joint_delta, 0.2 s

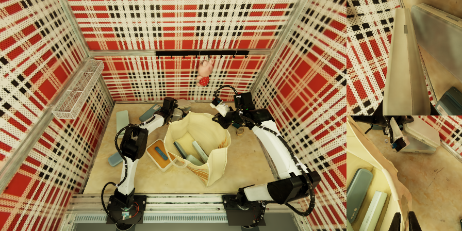R joints 13 82 89 -57 -21 -30, 346 -166 294, 50 48 -72, 74 -67 7, 9. L joints -26 125 96 1 -8 99, 575 53 149, 83 -27 -48, -38 35 -85, 31. Camera -118 57 886, 63 0 -77, 0 -100 -1

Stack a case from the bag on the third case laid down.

R500500500500500500491 L500503504509502504469
